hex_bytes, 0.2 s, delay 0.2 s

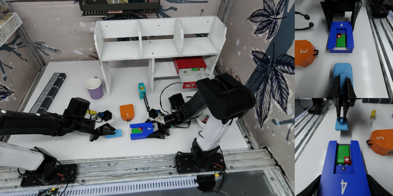R 3 691 397, -88 46 -11, -13 0 99, 70. L -161 663 371, 80 60 10, 13 -2 -99, 8. Camera 712, 0 76 65, 100 1 0

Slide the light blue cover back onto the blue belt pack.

800800800800800800B638167F48297EC80C7FCFFF
